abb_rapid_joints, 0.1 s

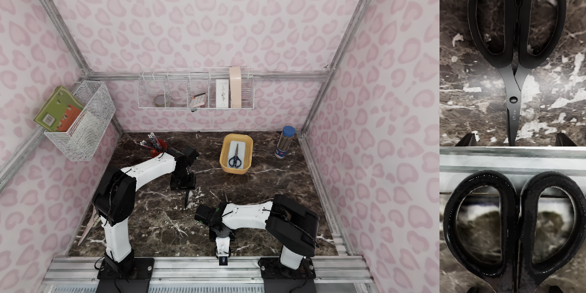R joints 65 98 51 -43 0 -115, 114 -62 13, 0 -1 -100, -1 100 -1, 46. L joints -31 113 83 -60 1 -33, 309 108 64, -2 -2 -100, 3 -100 1, 56. Camera -113 -59 885, 64 1 -77, 0 -100 -1
T_ROB_R: MoveAbsJ [65.4,97.9,51.1,-43.1,0.0,-115.0], vmax, fine, tool0;
T_ROB_R: g_MoveTo 45.8;
T_ROB_L: MoveAbsJ [-31.1,112.6,83.4,-60.3,1.0,-33.4], vmax, fine, tool0;
T_ROB_L: g_MoveTo 55.6;

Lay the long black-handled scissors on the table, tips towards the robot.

T_ROB_R: MoveAbsJ [65.1,98.4,50.9,-42.0,0.3,-114.6], vmax, fine, tool0;
T_ROB_R: g_MoveTo 1.0;
T_ROB_L: g_MoveTo 56.6;
